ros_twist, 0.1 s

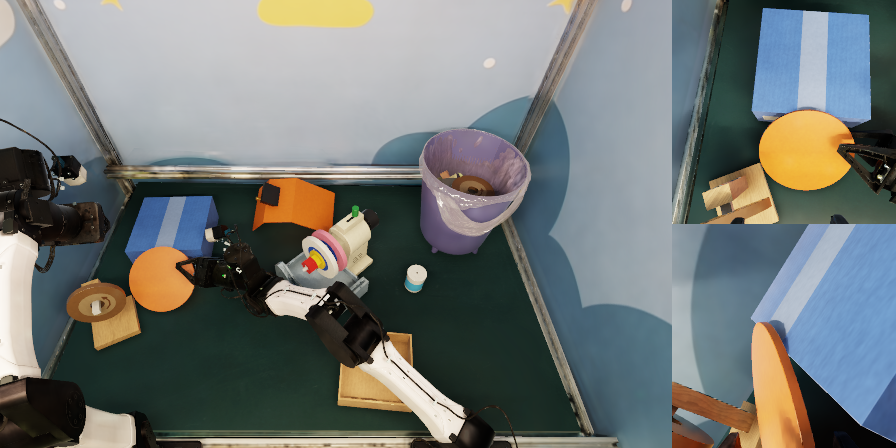R 407 308 74, 30 95 -12, 55 -27 -79, 42. L 336 401 313, 61 8 -79, 13 -99 0, 39. Camera -133 -43 882, 64 -2 -76, 0 -100 2

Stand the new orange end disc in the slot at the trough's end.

right_twist: {linear: {x: 0.000, y: 0.008, z: -0.001}, angular: {x: 0.00, y: 0.00, z: 0.00}}
right_gripper: {position: 0.042}
left_twist: {linear: {x: 0.000, y: 0.000, z: 0.000}, angular: {x: 0.00, y: 0.00, z: 0.00}}
left_gripper: {position: 0.038}
